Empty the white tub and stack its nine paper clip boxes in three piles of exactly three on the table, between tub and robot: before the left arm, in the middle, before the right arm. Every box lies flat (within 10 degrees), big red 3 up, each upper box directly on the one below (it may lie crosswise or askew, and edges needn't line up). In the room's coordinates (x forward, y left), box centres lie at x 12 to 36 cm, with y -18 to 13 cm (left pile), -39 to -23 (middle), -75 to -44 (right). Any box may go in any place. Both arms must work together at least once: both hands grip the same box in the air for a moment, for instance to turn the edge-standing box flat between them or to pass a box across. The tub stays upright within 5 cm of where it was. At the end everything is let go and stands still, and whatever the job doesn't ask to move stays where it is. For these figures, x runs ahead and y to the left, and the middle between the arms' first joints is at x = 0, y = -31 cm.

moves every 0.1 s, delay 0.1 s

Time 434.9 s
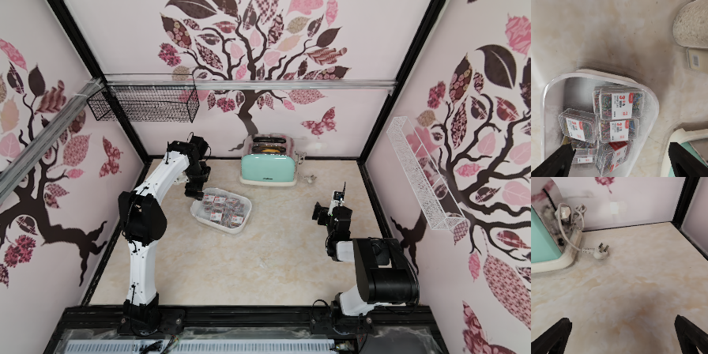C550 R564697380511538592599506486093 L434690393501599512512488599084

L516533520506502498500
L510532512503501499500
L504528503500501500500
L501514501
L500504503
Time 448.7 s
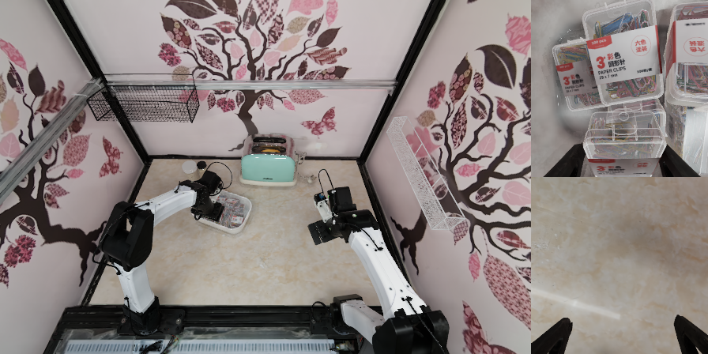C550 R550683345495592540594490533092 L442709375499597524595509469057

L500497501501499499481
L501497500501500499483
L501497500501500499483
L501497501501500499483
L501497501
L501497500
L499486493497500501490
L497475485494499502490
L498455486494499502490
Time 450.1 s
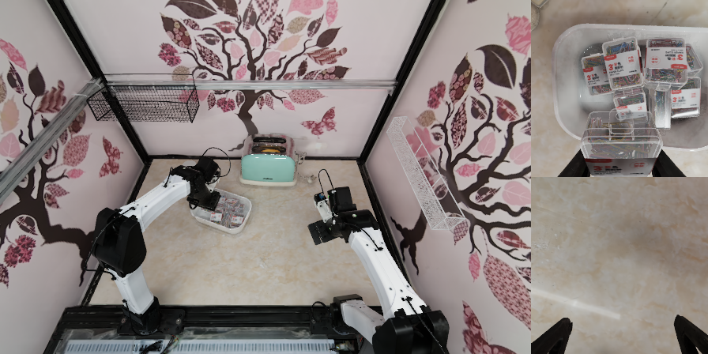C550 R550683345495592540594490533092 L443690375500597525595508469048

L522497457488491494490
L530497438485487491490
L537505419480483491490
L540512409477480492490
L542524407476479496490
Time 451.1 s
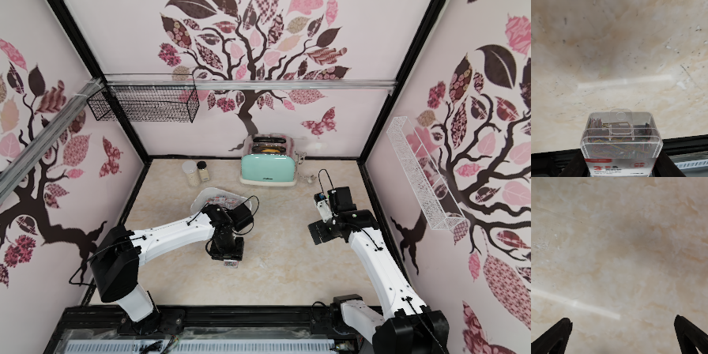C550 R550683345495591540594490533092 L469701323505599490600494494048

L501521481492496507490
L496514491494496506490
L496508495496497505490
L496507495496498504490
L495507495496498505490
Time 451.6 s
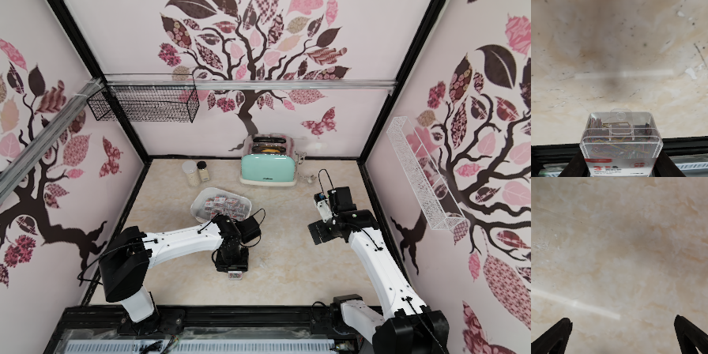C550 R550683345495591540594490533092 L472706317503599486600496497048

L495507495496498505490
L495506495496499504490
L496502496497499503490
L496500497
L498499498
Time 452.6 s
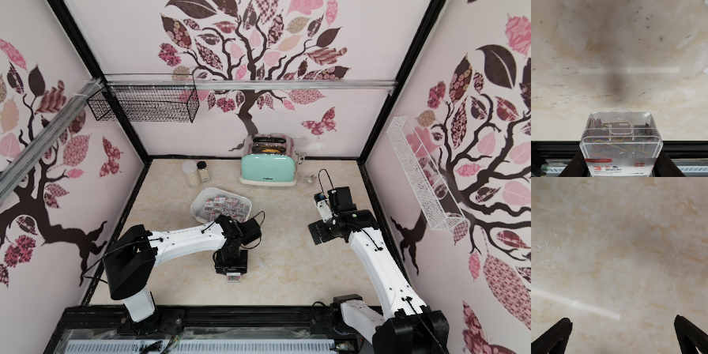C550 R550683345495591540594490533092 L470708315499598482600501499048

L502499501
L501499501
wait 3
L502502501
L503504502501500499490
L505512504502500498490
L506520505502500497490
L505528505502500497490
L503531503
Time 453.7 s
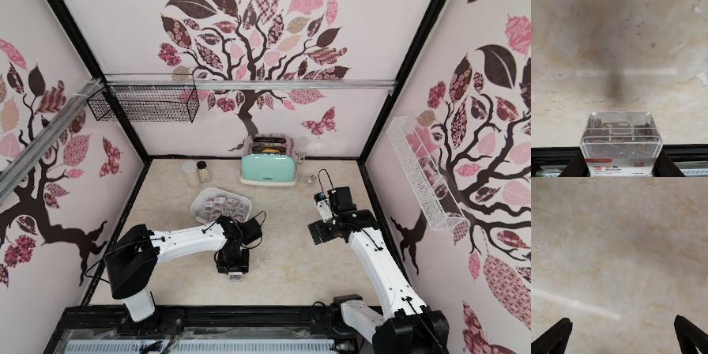C550 R550683345495591540594490533092 L472710316501599483600499499048

L500526500501500500490
L497521498500500501490
L496513498
L496509499
L498506499
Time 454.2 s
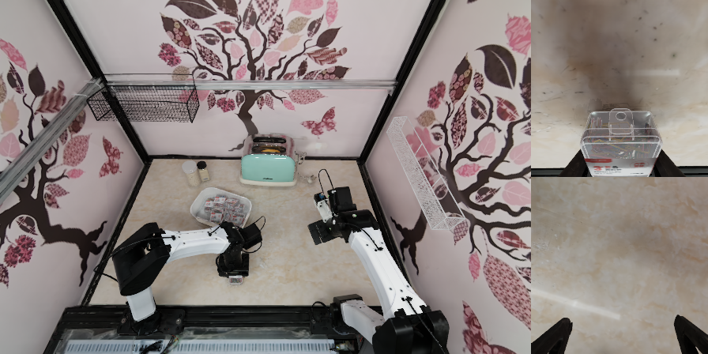C550 R550683345495591540594490533092 L471718316500599483600500499048

L498506499
L497505499
L497505499
L499503499
hold
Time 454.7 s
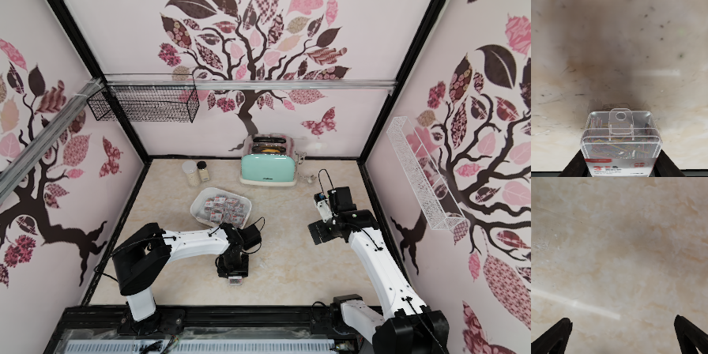C550 R550683345495591540594490533092 L471719316500599483600500500048

L500500500500500500515
L499500500500500500515
L499500500499500500513
hold
hold
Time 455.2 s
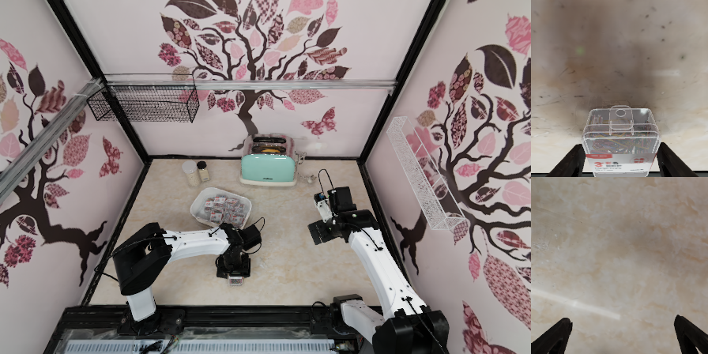C550 R550683345495591540594490533092 L471719316500599483600500500062

hold
L495491497499501502500
L491482494497501504500
L490466498497503504500
L492451506499505501500
L494447529503511494500
L492450547506515490500
L488458565508519489500
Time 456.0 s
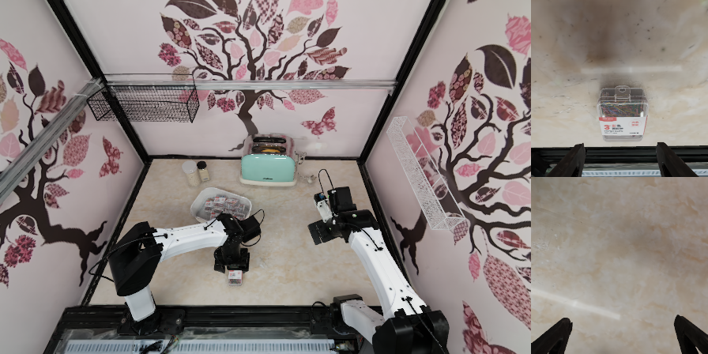C550 R550683345495591540594490533092 L470708320499598482600500496062

L486463574510523489500
L484465582512525491500
L483469585513526493500
L483471584514525496500
L483471581515524498500
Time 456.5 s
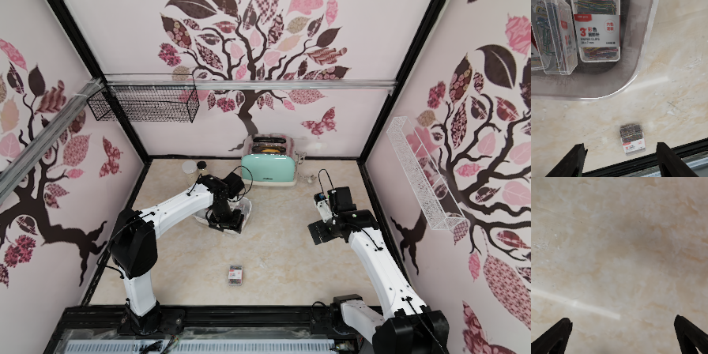C550 R550683345495591540594490533092 L466694353513599494596486476062

L486475573514520500500
L488479566513517501500
L493488550511512501500
L497495538510508500500
L498500519506504500500
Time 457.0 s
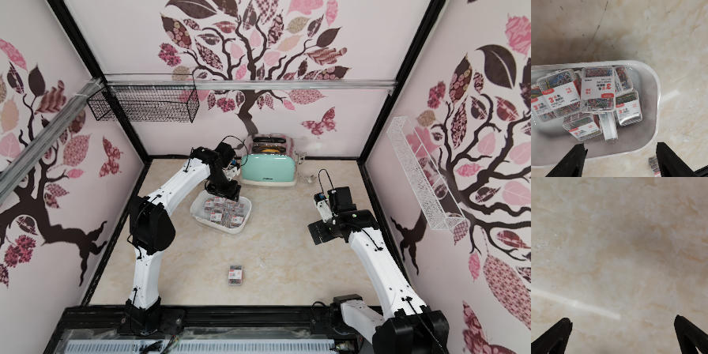C550 R550683345495591540594490533092 L463687381517598508590488458062

L499501511504502500500
L499499508503501500500
L499499508503500500500
L499499508503500500500
L499499508503501500500
L499499508503501500500
L499499508503500500500
L499498508503500500500
L499497507503500500500
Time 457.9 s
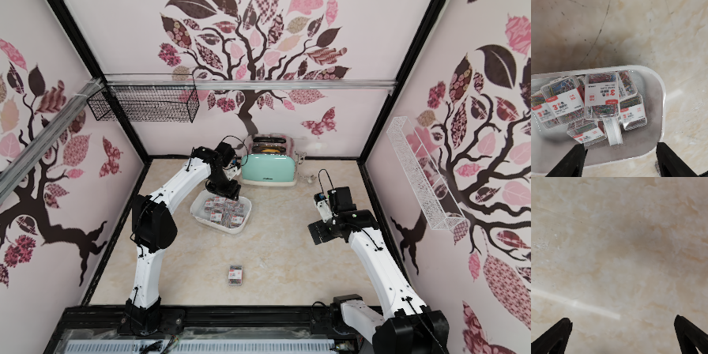C550 R550683345495591540594490533092 L463688383516598509589489456062

L500496505
L501497503
L501498502
hold
hold
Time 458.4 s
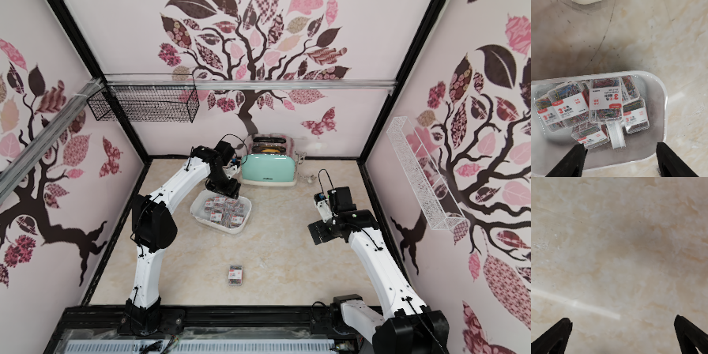C550 R550683345495591540594490533092 L462687385516598511589490456062

hold
hold
L493507493492498501500
L487513486484496502500
L485524491481494502500
L486532494481493501500
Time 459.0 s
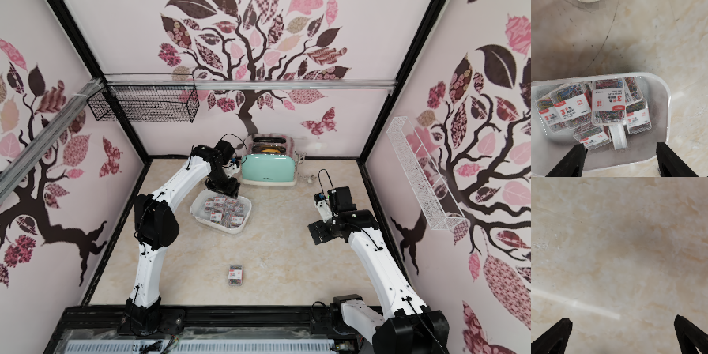C550 R550683345495591540594490533092 L461689386515599507590490458062

L497535501489495499500
L507533506498497497500
L509525497499499498500
L505521489496499499500
L503510489496499499500
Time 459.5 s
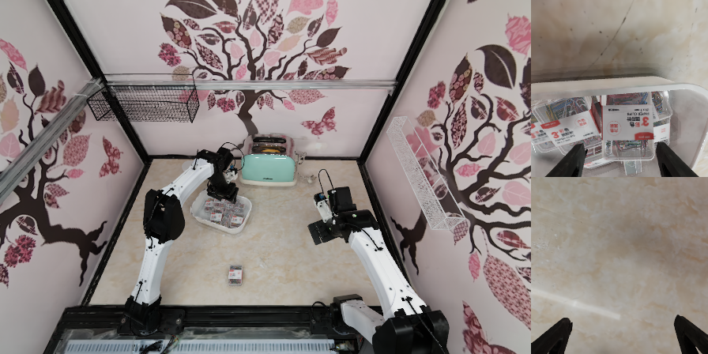C550 R550683345495591540594490533092 L458703388513599498592487463062

L503503490497499500500
L504498493
L503498493
L503498492
L503498492
L503498493
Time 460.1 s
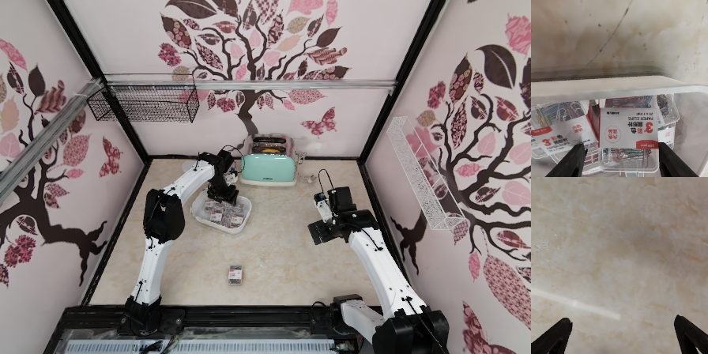C550 R550683345495591540594490533092 L458706387513599496592487463062

L502496495
L501494497500499499468
L500494498500500499468
L500494499501500499482
L500494500501500499483
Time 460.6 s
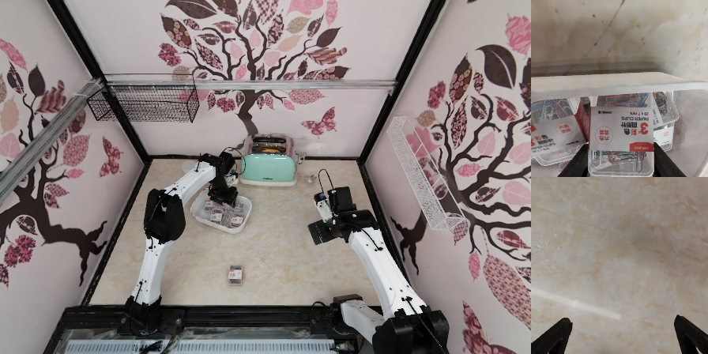C550 R550683345495591540594490533092 L459706385513599494592486464048

L500494500501500499483
L501496501
L500498501
L496488494497500501490
L491477488494500502490
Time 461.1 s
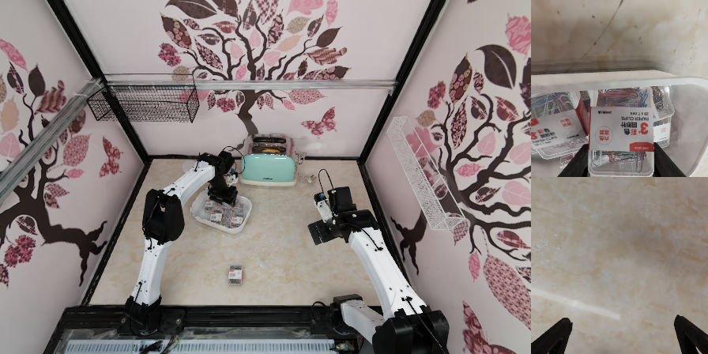C550 R550683345495591540594490533092 L459705385513599495592486464048

L489456489497504500490
L488443491500507497490
L481444485503517494490
L475447479505525492490
L468465469505533490490
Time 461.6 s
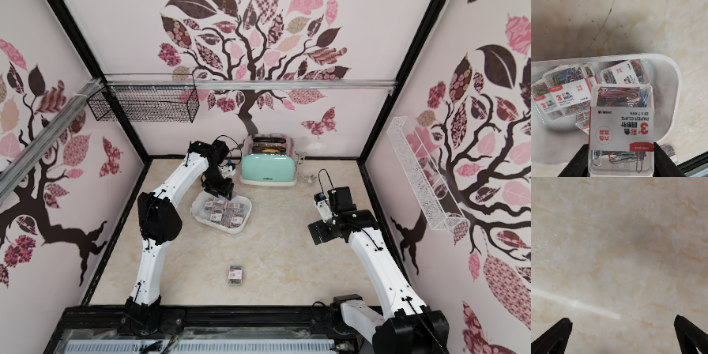C550 R550683345495591540594490533092 L456687382517599496588483456048

L467484465506539489490
L464505459509543487490
L463515461515545484490
L461524460521547482490
L460527461526547481490
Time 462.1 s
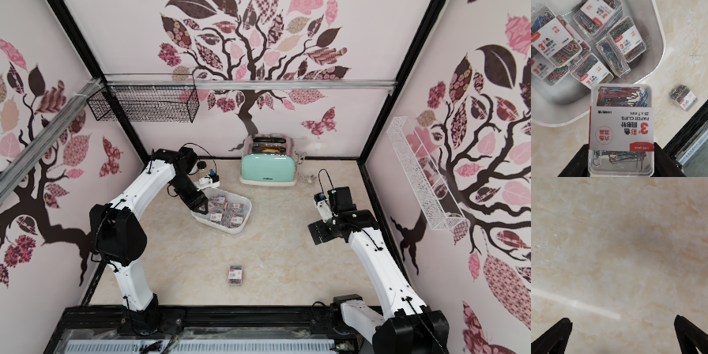C550 R550683345495591540594490533092 L438683362528596491560475424048

L461536461529546482490
L463543462530545484490
L468546468529541487490
L472545474529538489490
L482535479519527491490
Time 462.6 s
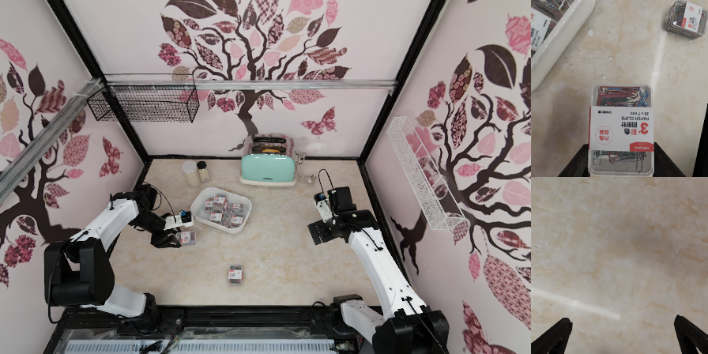C550 R550683345495591540594490533092 L419698341543590498518489402048

L490527480510517493490
L499514489505510494490
L503506495503506495490
L504502500502504496490
L504501501501502496490
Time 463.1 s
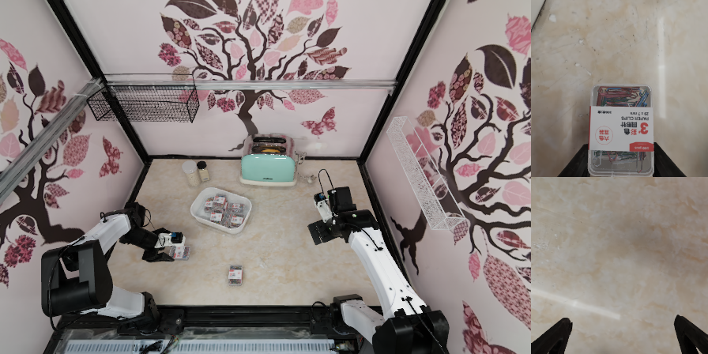C550 R550683345495591540594490533093 L414707334547589499501499400048

L504501499500501496490
L504501499499501496490
L503502498499501496490
L502502498498500497490
L502502498
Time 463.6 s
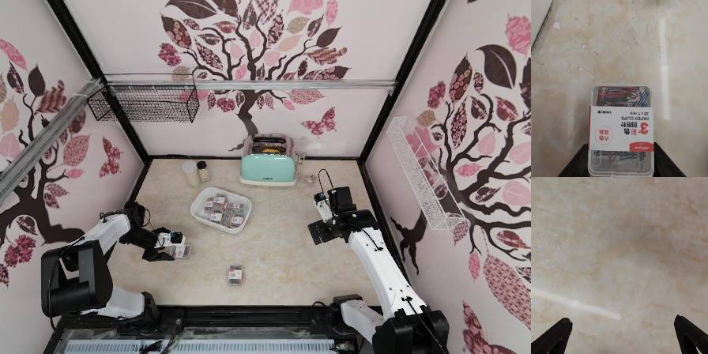C550 R550683345495591540594490533093 L414706335549587501499501400048

L502502497
L501501498
L501501498
L500501498
hold
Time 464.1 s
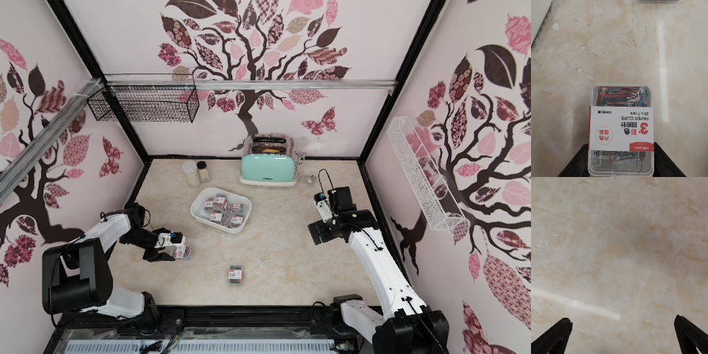C550 R550683345495591540594490533093 L415707334550587500499500400048

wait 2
L501500499500500499490
L502499500501500498490
L503504504504499497490
L503509508506499496490
L501517510507499497490
L499523512508499499490
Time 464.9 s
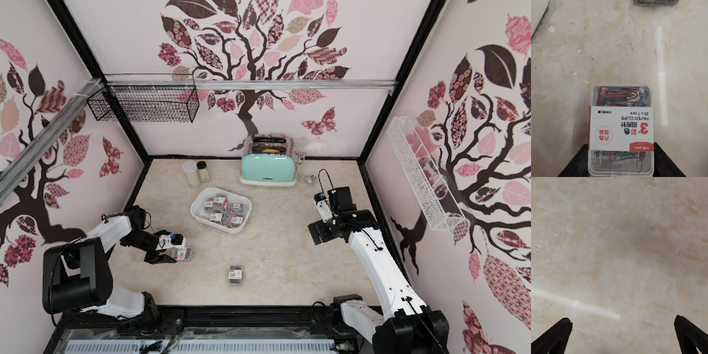C550 R550683345495591540594490533093 L416709333553585499500499400048

L497525513508500500490
L496524513507500501490
L497518510505500501490
L499513505503500501490
L499507504
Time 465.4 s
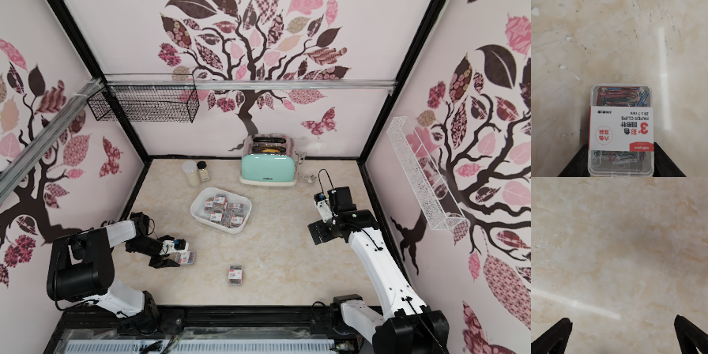C550 R550683345495591540594490533093 L416718333554584500501500400048

L498503505
L498501506
L498501506
L498501506
L498501506
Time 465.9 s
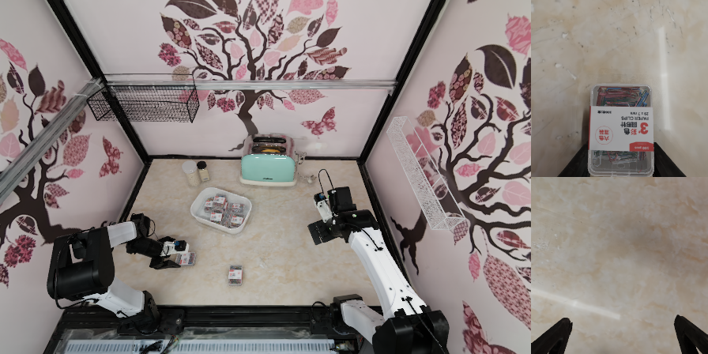C550 R550683345495591540594490533093 L416719333554584500501500400048

L499501505
L499500503
L499500502501500500515
L500500501500500500515
L500500500500500500512
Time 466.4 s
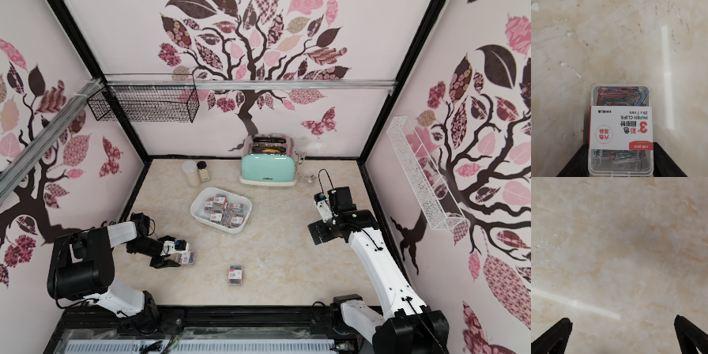C550 R550683345495591540594490533093 L416719334554584502501502400056

hold
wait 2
L502489494497500499500
L503478488493501498500
L503463489493499499500
L502452494494498500500
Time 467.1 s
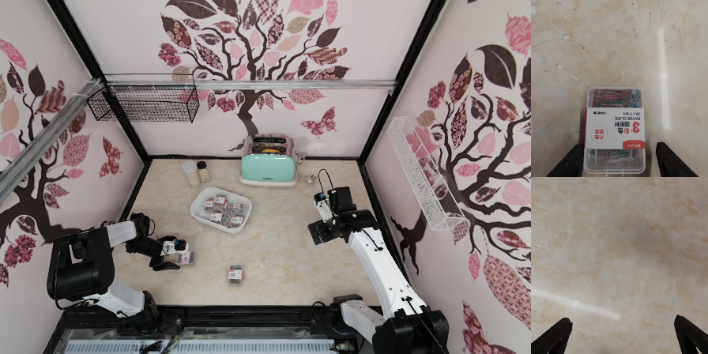C550 R550683345495591540594490533093 L417717333554584499501499400062

L505457509491490505500
L508468521486482509500
L514476533481474515500
L515480541477467520500
L517480552476457525500
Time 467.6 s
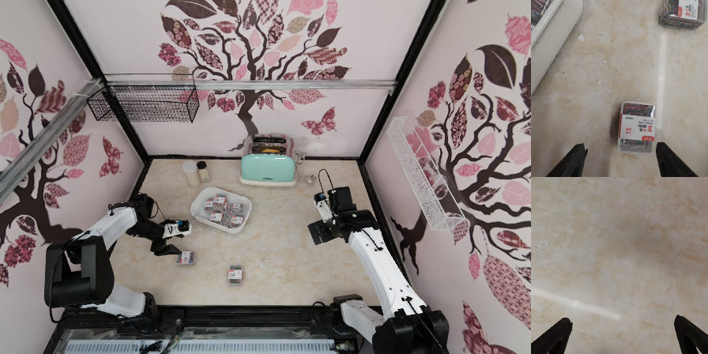C550 R550683345495591540594490533093 L421702342548588500514492401062

L517480560478450528500
L518480565483443528500
L517481568487438528500
L516484567493436524500
L516486566498437522500
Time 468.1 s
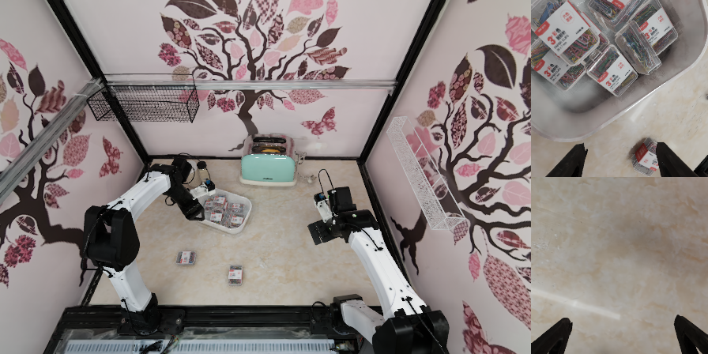C550 R550683345495591540594490533093 L435694371523597501565485425062

L514491558502442517500
L513493554505447513500
L509500543507461508500
L506504536509474505500
L499506519506487505500
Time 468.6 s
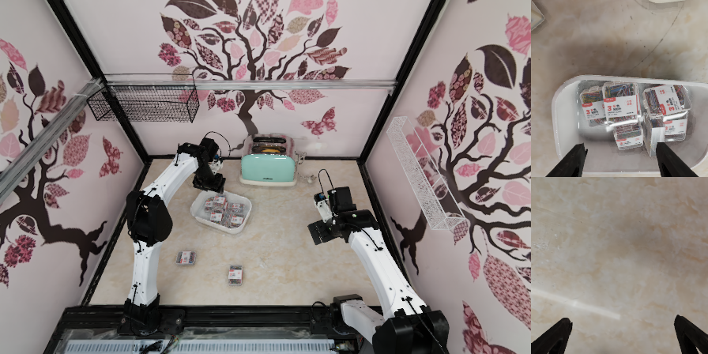C550 R550683345495591540594490533093 L446692393508599512596495474062

L497506512504495505500
L497501510504498504500
L497500509504499504500
L497499509505499504500
L498499509505499504500
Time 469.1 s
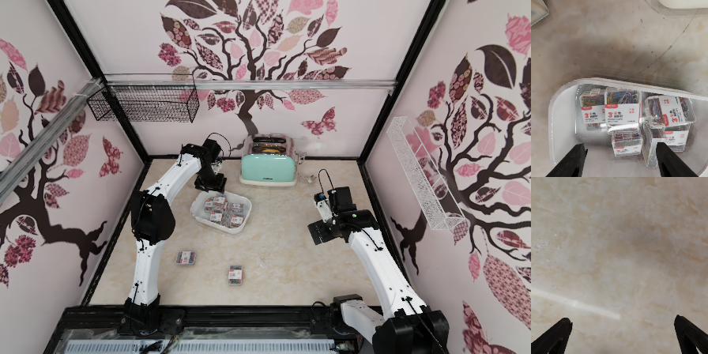C550 R550683345495591540594490533093 L446694394506599512598496480062

L497499509505499504500
L497499508504499504500
L498499507504499504500
L498499505503499503500
L499499504
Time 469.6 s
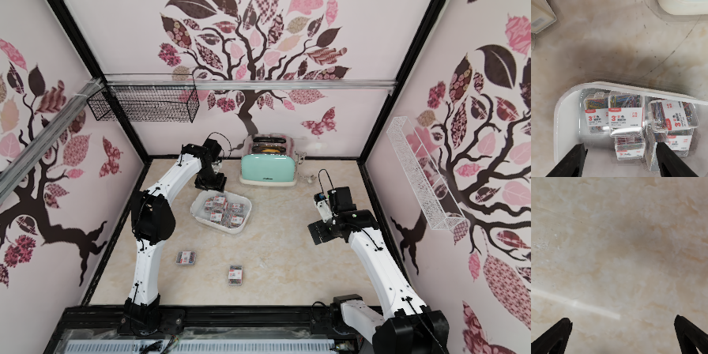C550 R550683345495591540594490533093 L445694396504599515598499480062

L499500502
hold
hold
hold
hold
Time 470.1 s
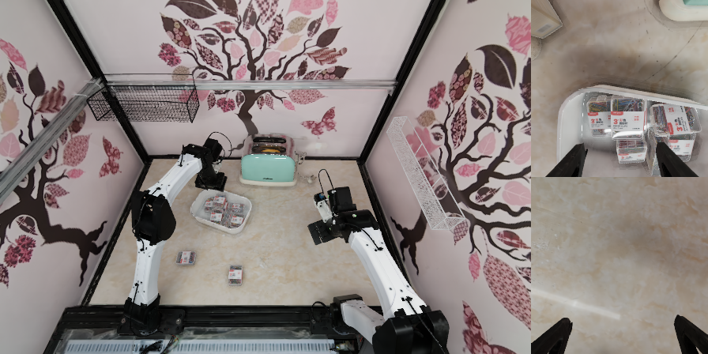C550 R550683345495591540594490533093 L445694397502599517598501481062

L500506491493501501500
L500511482486501502500
L503520482483502502500
L505527481480503502500
L507531490487503500500
L509532499494502499500
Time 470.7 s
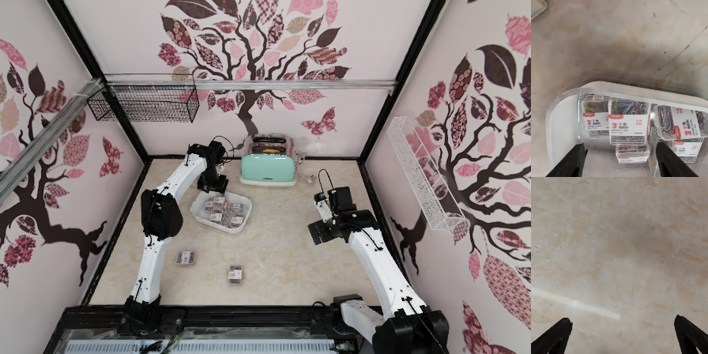C550 R550683345495591540594490533093 L446700396499600505598502480062

L507526500498502498500
L507523503
L504521498498501498500
L502518492496501499500
L502511492496501499500
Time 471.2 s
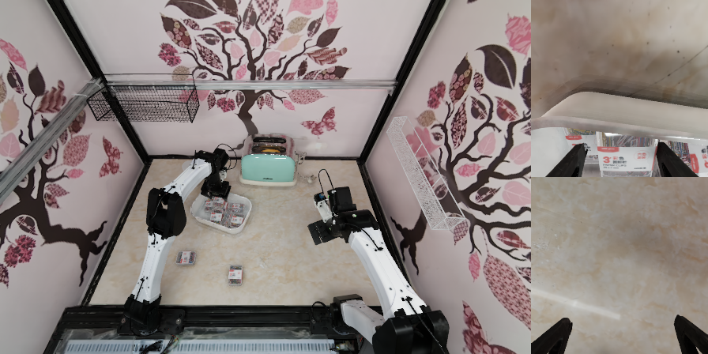C550 R550683345495591540594490533093 L446710396498600502598502480062

L502507493497501499500
L503503496
L503503495
L503501495
L502501495498501499500
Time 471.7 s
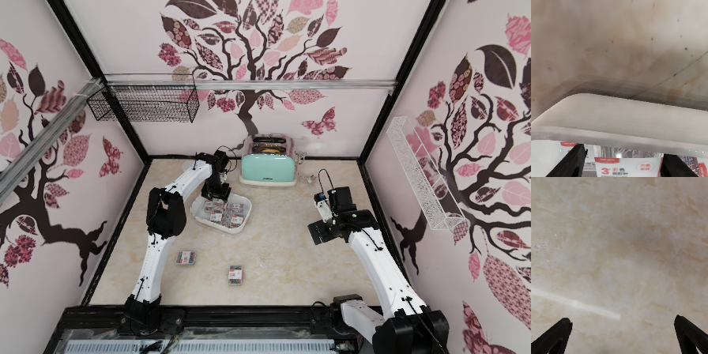C550 R550683345495591540594490533093 L446712395498600501598502479062

L502500495
L502500496
L501499497499501499469
L500498499499501499469
L499498499499501500483
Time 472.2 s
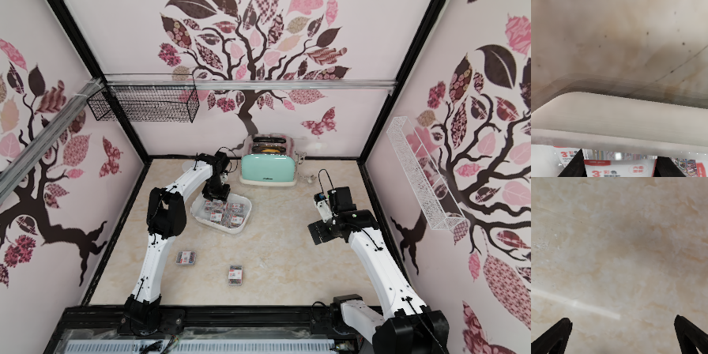C550 R550683345495591540594490533093 L447713394499600499598501479048

L499498499500501500483
L499498499500500500483
L499498499
hold
L497486492496500501490
L494474485493500502490
